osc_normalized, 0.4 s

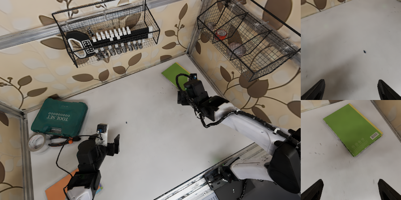R 402 -315 124, 61 -29 -74, -41 -91 2, 85. L 380 128 93, 65 -43 -63, -55 -83 0, 85. Camera 170 16 766, 40 -19 -90, -43 -90 1

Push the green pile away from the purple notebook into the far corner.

[0.002, -0.005, -0.007, -0.003, 0.002, -0.002, -0.80, 0.000, 0.000, 0.000, 0.000, 0.000, 0.000, -0.81]
